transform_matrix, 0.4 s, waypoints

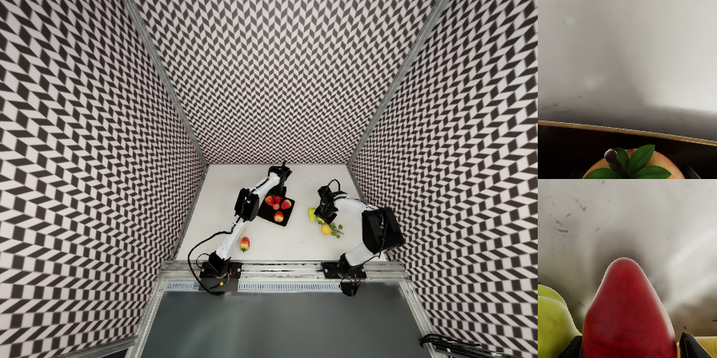R 256 -246 37, 0 0 -100, -70 -72 0, 55. L 417 10 37, 7 -3 -100, -23 -97 1, 57. Camera -118 59 882, 63 1 -78, 0 -100 -1
right matrix: 0.716 -0.698 -0.001 0.256 -0.698 -0.716 0.000 -0.246 0.000 0.001 -1.000 0.037; gripper: 0.055
left matrix: 0.970 -0.232 0.073 0.417 -0.230 -0.973 -0.029 0.010 0.078 0.011 -0.997 0.037; gripper: 0.057

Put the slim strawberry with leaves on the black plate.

right matrix: 0.716 -0.698 -0.009 0.257 -0.698 -0.716 0.000 -0.243 -0.007 0.006 -1.000 0.028; gripper: 0.050
left matrix: 0.973 -0.223 0.056 0.412 -0.221 -0.975 -0.039 0.011 0.064 0.026 -0.998 0.035; gripper: 0.072
